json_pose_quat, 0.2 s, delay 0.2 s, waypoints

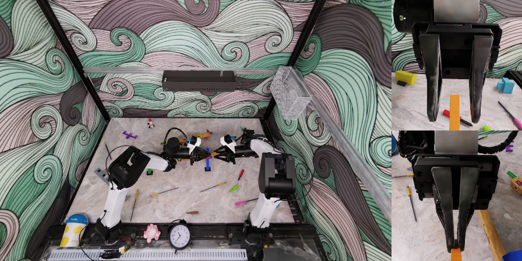R 328 -163 176, 5 96 -29, 99 -8 -8, 30. L 329 -125 170, -8 -100 3, -99 8 11, 6. Camera -134 -53 896, 65 -1 -76, 0 -100 1
{"right": {"position": [0.328, -0.163, 0.176], "rotation": [0.429, -0.606, -0.526, -0.414], "gripper": 0.030}, "left": {"position": [0.329, -0.125, 0.170], "rotation": [0.550, 0.502, -0.486, 0.458], "gripper": 0.006}}

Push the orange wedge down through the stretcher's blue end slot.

{"right": {"rotation": [0.432, -0.604, -0.527, -0.412], "gripper": 0.000}, "left": {"rotation": [0.549, 0.499, -0.485, 0.462], "gripper": 0.000}}
